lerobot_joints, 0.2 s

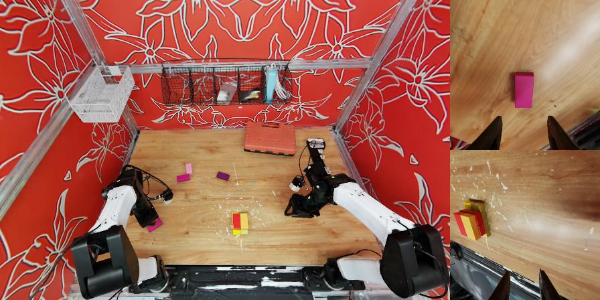R joints 13 77 49 -57 -27 14, 202 -181 99, -2 47 -88, -1 -88 -47, 33. L joints 16 78 50 -61 0 68, 201 360 78, 0 -1 -100, -79 -62 0, 46. Camera -107 53 869, 63 1 -78, -1 -100 -2
{"right_j1.pos": 13.1, "right_j2.pos": 76.7, "right_j3.pos": 48.7, "right_j4.pos": -57.4, "right_j5.pos": -26.5, "right_j6.pos": 14.2, "right_grip.pos": 35, "left_j1.pos": 15.7, "left_j2.pos": 78.4, "left_j3.pos": 49.6, "left_j4.pos": -61.5, "left_j5.pos": -0.4, "left_j6.pos": 68.5, "left_grip.pos": 50}

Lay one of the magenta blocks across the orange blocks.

{"right_j1.pos": 13.1, "right_j2.pos": 76.7, "right_j3.pos": 48.7, "right_j4.pos": -57.4, "right_j5.pos": -26.5, "right_j6.pos": 14.2, "right_grip.pos": 35, "left_j1.pos": 16.5, "left_j2.pos": 79.3, "left_j3.pos": 48.5, "left_j4.pos": -60.4, "left_j5.pos": -0.7, "left_j6.pos": 71.5, "left_grip.pos": 50}
